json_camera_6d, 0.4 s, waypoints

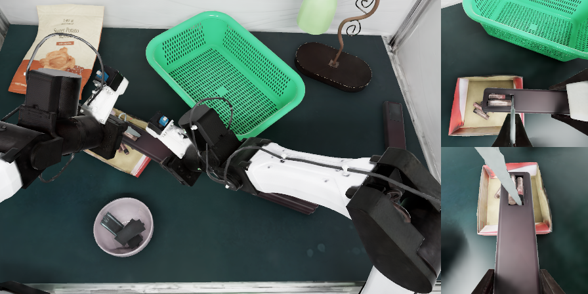R -106 20 721, -64 0 77, 50 -75 42, 47. L -195 -40 653, 33 -16 93, 87 43 -24, 4. Camera 728, 5 -47 -88
{"right": {"position": [-0.106, 0.020, 0.721], "rotation": [-0.576, -0.658, -0.485, 0.503, -0.753, 0.424], "gripper": 0.047}, "left": {"position": [-0.195, -0.040, 0.653], "rotation": [0.360, -0.890, -0.281, 0.872, 0.428, -0.237], "gripper": 0.004}}

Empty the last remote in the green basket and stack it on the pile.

{"right": {"position": [-0.108, 0.019, 0.719], "rotation": [-0.571, -0.657, -0.492, 0.499, -0.754, 0.428], "gripper": 0.000}, "left": {"position": [-0.196, -0.050, 0.650], "rotation": [0.350, -0.883, -0.313, 0.881, 0.424, -0.210], "gripper": 0.000}}
